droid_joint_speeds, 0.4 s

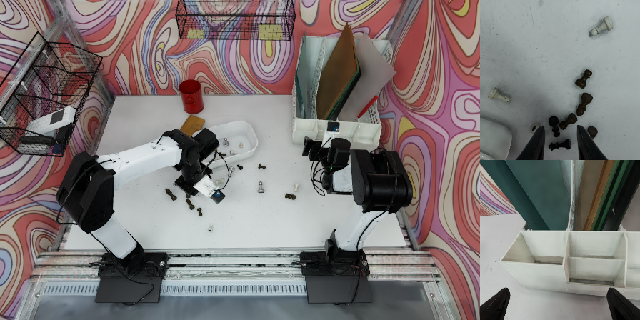R joints -3 97 25 53 -7 5, 413 -306 96, 94 6 -32, 2 -99 -11, 90. L joints -41 93 66 -62 2 90, 214 113 92, -1 -4 -100, -77 64 -2, 33. Camera -196 -28 879, 56 1 -83, 0 -100 -1

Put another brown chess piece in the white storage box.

[0.00, 0.00, 0.00, 0.00, 0.00, 0.00, 0.00, -0.11, -0.02, -0.38, 0.27, 0.00, 0.10, 0.64]
